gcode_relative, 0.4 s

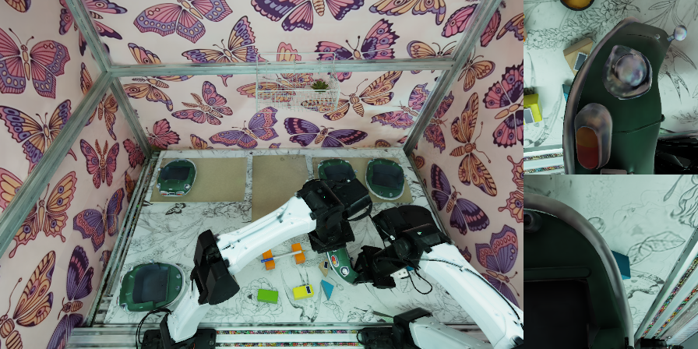R 137 -186 123, -4 44 -90, -100 -6 1, 19. L 192 -118 205, 3 -30 -95, 13 -95 30, 11. Camera -116 61 883, 63 1 -77, -1 -100 -2

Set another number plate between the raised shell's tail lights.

T1 G91 G1 X-1.2 Y0.4 Z0.3 A0.0 B0.4 C-0.1 S0.0
T2 G91 G1 X0.0 Y3.2 Z4.1 A-0.1 B0.0 C0.0 S0.0
